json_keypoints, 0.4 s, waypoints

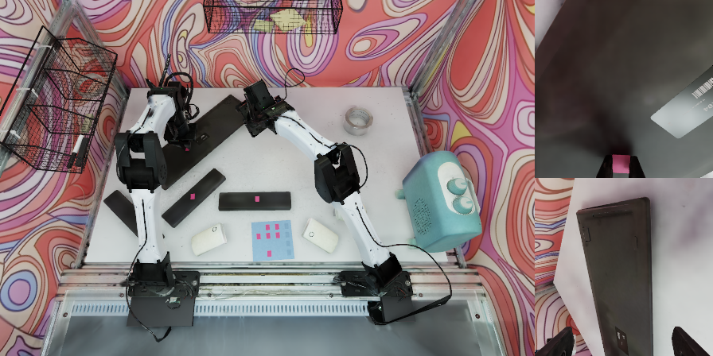R 532 84 98, 52 45 -72, -55 -47 -69, 70. L 457 289 40, -2 0 -100, -2 -100 1, 11. Camera -142 -2 945, 46 1 -89, 0 -100 -1
{"right": {"points": [469.7, 30.3, 185.0, 557.2, 105.4, 129.1, 507.3, 63.4, 67.1]}, "left": {"points": [459.1, 289.1, 160.3, 456.6, 273.2, 40.4, 457.2, 303.8, 40.3]}}

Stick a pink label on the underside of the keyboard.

{"right": {"points": [469.8, 30.1, 184.8, 557.2, 105.4, 129.0, 507.2, 63.4, 66.9]}, "left": {"points": [457.5, 288.1, 156.4, 455.8, 277.5, 36.5, 456.2, 297.5, 36.4]}}
